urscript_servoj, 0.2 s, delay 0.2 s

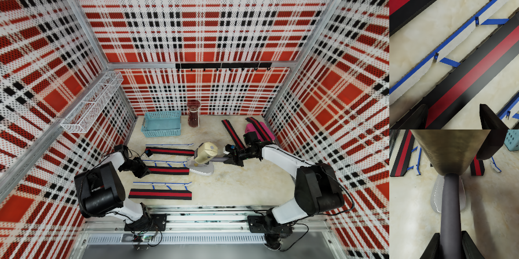R joints 12 94 58 -38 -49 -68, 294 -114 114, 3 78 -63, 100 -6 -2, 24. L joints 27 94 50 -45 24 71, 267 364 36, 21 -36 -91, -70 -71 12, 62. Camera -43 58 798, 64 1 -77, 1 -100 0
servoj([0.2064, 1.6360, 1.0139, -0.6663, -0.8555, -1.1903]) # right
rq_move(185) # right
servoj([0.4779, 1.6348, 0.8772, -0.7874, 0.4274, 1.2333]) # left
rq_move(75) # left

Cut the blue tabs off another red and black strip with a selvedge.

rq_move(255) # right
servoj([0.5313, 1.6448, 0.9297, -0.7449, 0.3055, 1.1135]) # left
rq_move(74) # left
